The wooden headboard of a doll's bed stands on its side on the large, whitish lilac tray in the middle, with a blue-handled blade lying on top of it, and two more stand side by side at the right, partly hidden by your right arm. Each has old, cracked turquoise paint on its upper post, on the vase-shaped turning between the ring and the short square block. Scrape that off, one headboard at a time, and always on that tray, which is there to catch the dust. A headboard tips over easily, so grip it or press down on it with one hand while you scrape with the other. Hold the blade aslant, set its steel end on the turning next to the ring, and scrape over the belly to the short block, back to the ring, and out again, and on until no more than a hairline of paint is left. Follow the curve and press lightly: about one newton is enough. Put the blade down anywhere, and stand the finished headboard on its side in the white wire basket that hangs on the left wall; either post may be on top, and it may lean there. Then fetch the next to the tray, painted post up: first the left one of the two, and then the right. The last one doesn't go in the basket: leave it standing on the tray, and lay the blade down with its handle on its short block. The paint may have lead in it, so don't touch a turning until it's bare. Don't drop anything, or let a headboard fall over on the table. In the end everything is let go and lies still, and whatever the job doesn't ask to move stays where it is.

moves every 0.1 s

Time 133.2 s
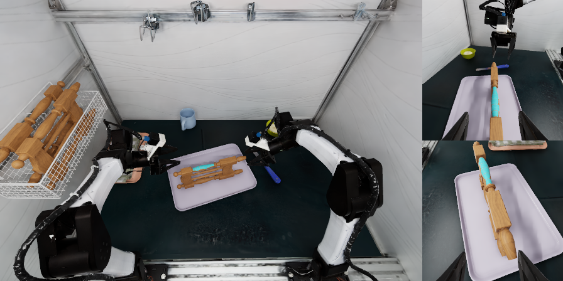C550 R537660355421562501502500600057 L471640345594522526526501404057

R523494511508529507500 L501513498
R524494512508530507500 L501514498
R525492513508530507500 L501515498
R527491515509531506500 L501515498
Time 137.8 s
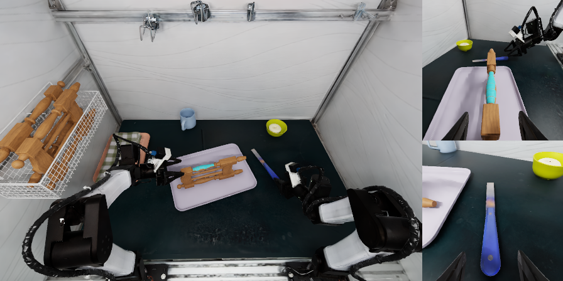C550 R576691352462543582591501542057 L473657343594522525526499403057

R496510510 L507516506
R495502514504500500500 L505516509
R493503515504499500500 L506520508500500500500
R494502514503500501500 L504517507
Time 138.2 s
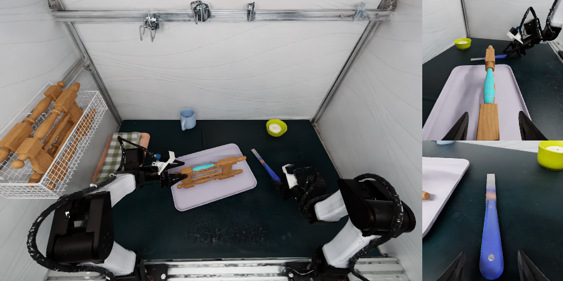C550 R575695354462545581591500542057 L476661343594522525526500403057

R496499513504500501500 L503514507
R496498513504500501500 L503512506
R496500512503500501500 L503513505
R495501512 L504514505
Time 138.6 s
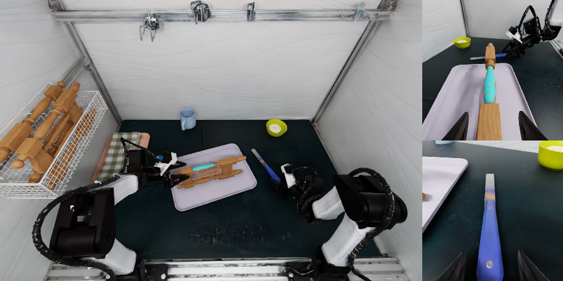C550 R575696355463544582591500542057 L477664344594522525525501403057

R495501511 L503513505
R495502511 L503513505
R496500509 L502511504
R496498508 L501508504
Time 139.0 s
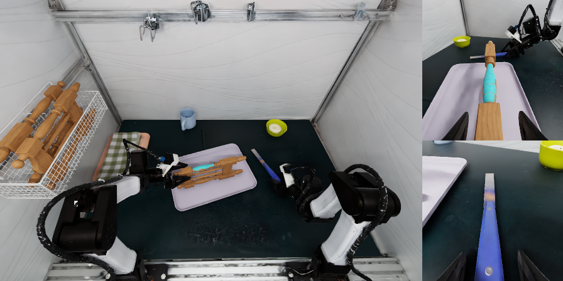C550 R574697357463543582591499542057 L478666344594522525525501403057

R497498506 L500507504
R496498506 L499506504
R497499506 L499506503
R497499506 L499506503
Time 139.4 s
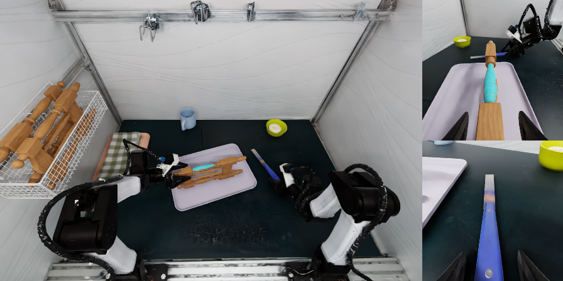C550 R574697357463543582591499542057 L478667345594522525526501403057

R497499505 L499505503
R498499503 L499503502
hold
hold
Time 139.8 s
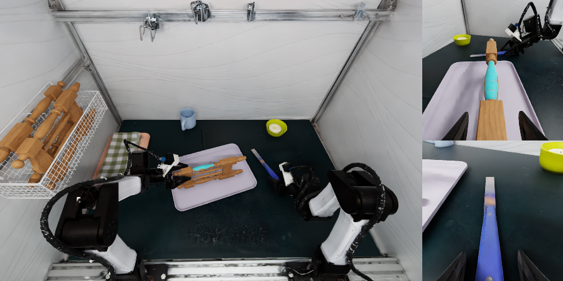C550 R574697358462542583591500542057 L478668345594522525526500403057

hold
hold
R500500500500500500494 L500499501500500500494
R500500500500500500494 L500499501500500500494
R500500499500500500488 L500499501500500500488
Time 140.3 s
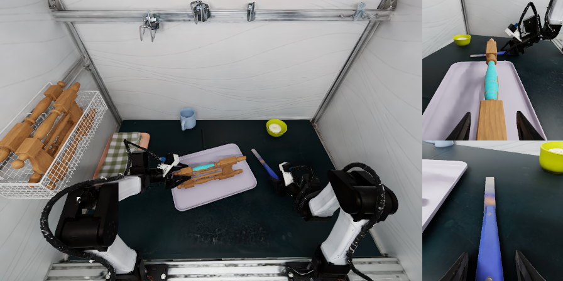C550 R574697358462542583591500542051 L478668345594522525526500403050

R500500500500500500488 L500499501500500500488
R500500499500500500488 L500499501500500500488
R500500499500500500488 L500499501500500500488
R500500499500500500488 L500499501500500500488
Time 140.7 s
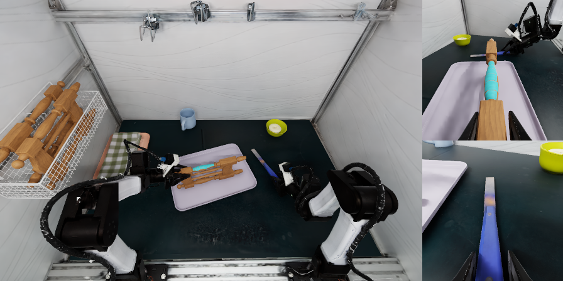C550 R574697358462542583591500542033 L478668345594522525526500403031

R500500499500500500488 L500499501500500500488
R500501499500500500488 L500500500500500500488
R500501499500500500488 L500500500500500500488
R500501499500500500494 L500500499500501500494
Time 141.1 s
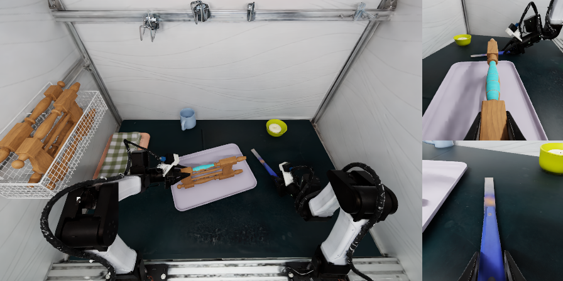C550 R574697359462541583591500542027 L478668345594522526526500403026

R500501499500500500494 L500500499500501500494
R500501499500500500494 L500500499500501500494
R500501499499500500504 L501500498500501500504
L501500498
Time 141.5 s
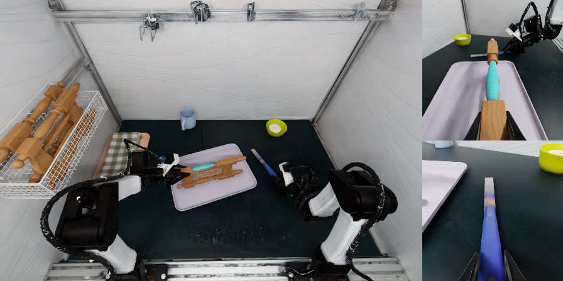C550 R574697359462541583591500542027 L478668346594523525526500403026

hold
hold
hold
R500486499
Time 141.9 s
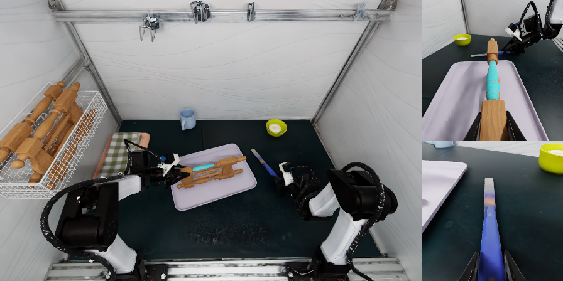C550 R574697359462541583591500542027 L478668346594523525526501403026

R500471499
R500458499
R500452500 L500501499
R500456500
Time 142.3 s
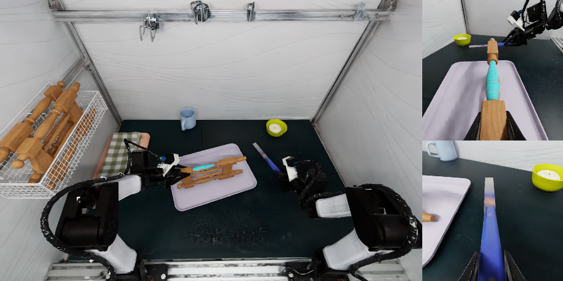C550 R574683358462539584591498542027 L478668345594523525526500403026

R500473500496500500500
R499473499496499500500 L500502499
R499471499496498500500 L500502499
R498458500497498499500 L500503499
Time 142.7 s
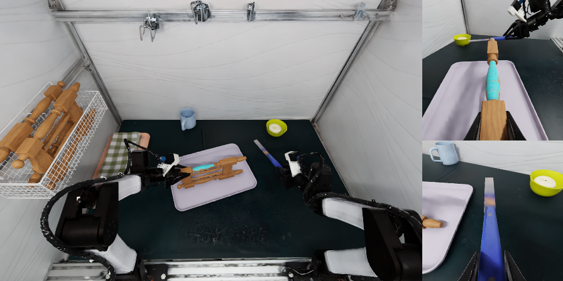C550 R574675358462542582591500542027 L478668345594523525526500403026

R498460502 L501503499
R494460499500494499500 L501503499
R490465495497490498500 L500503499
R487458494497487497500 L500503499
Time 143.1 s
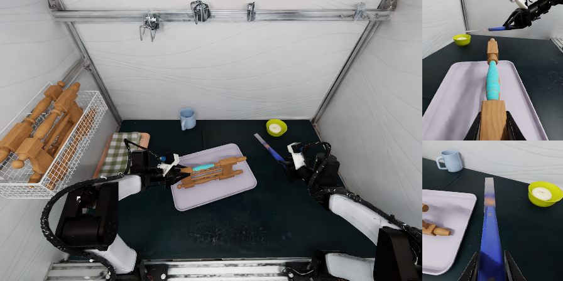C550 R573664359460544580589500545027 L478668345594522525525501403026

R489461495500489498500 L500503499
R483466491500484497500 L500502499
R477473487497478496500 L500502499
R472476486496473495500 L500503499
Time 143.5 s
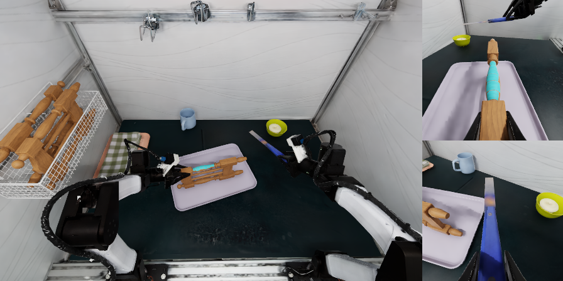C550 R569654358451546574583498556027 L478668345594522525525501403026

R470477487497470495500 L500502499
R468488483496469495500 L500502500
R467494481495468495500 L500502499
R467492480495468496500 L500502499
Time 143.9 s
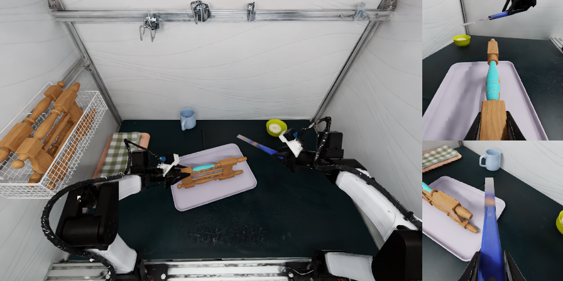C550 R561650356437553557565496576027 L478668345594522525525501403026

R467488480496468496500 L499502500
R468486479496468497500 L499502500
R468487478496468497500 L500502500
R469487478495469496500 L500502500
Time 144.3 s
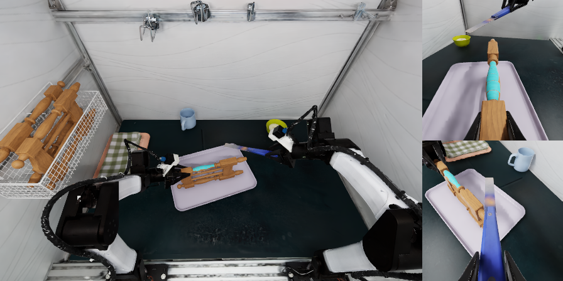C550 R552647354428559536541496591027 L478668345594522524525501403026

R470487478494470494500 L500502500
R479489479494478496500 L499502500
R483488482494484493500 L500502500
R488490484493490491500 L500502500
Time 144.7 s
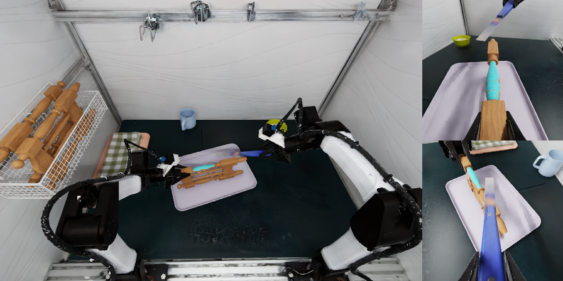C550 R545644351427566518522497598027 L478668345594522524525501403026

R488488490495492489500 L500502500
R492492491495494490500 L499502500
R496496492494496490500 L499502500
R498497493494497490500
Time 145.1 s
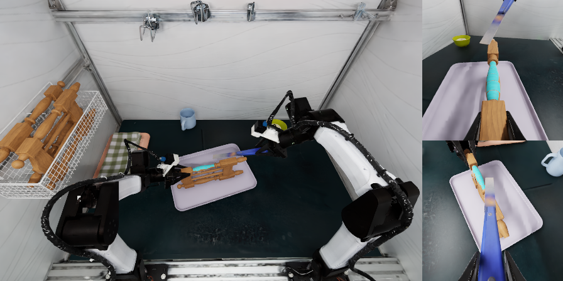C550 R542640351433573513516497599027 L478668345594522524525501403026

R497497495495498490500
R496496494495498491500
R496495494496498491500
R498496494496499493500
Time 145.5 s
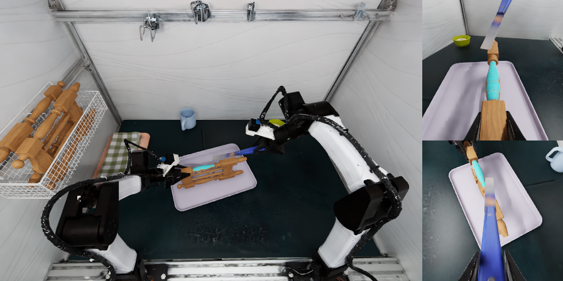C550 R540639352440579512513496599027 L478668345594522524525501403026

R500499494495499495500
R502500493495500498500
R502500494496500499500
R501499494496500500500
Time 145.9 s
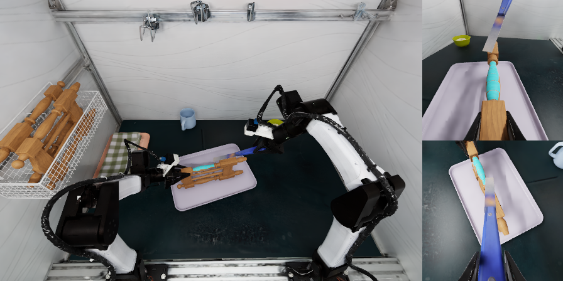C550 R540639351442581510513497599027 L478668345594522524525501403026

R501499495497500500500
R500498496
R500499498
hold
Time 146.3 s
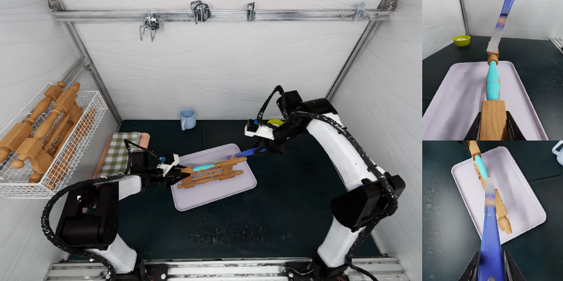C550 R540639350443581509513499599027 L478668345594522524525501403026

hold
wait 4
R499501499500501498500
R500504498499502495500
R499505497499502494500
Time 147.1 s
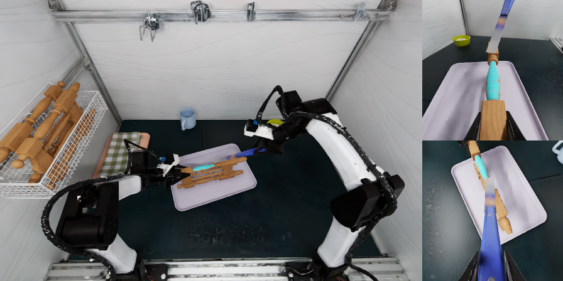C550 R540639350443582509514499599027 L478668345594522524525501403026

R498507497500502492500
R498507498500503492500
R498507498500503492500
R502506499500503493500
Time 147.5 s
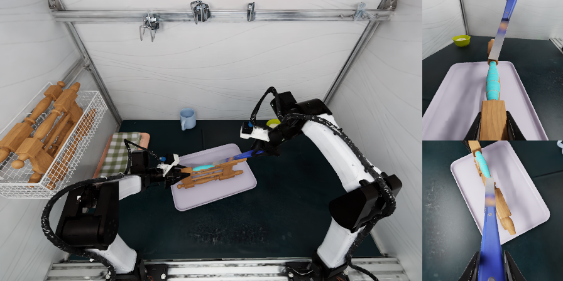C550 R538640349448585508515499599027 L478668345594522524525501403026

R505506501500503494500
R503505501500503495500
R499504500500502496500
R493503499500501497500
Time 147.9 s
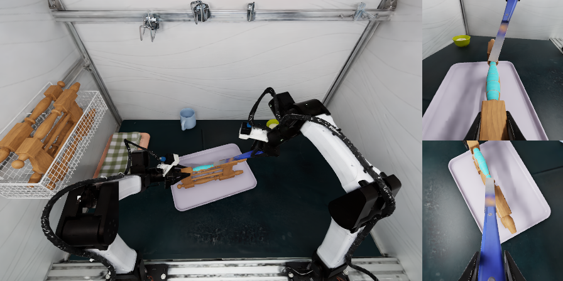C550 R537641348450586509517500599027 L478668345594522524525501403026

R489502498501501497500
R485502498
R483501498
R480501498502502499500
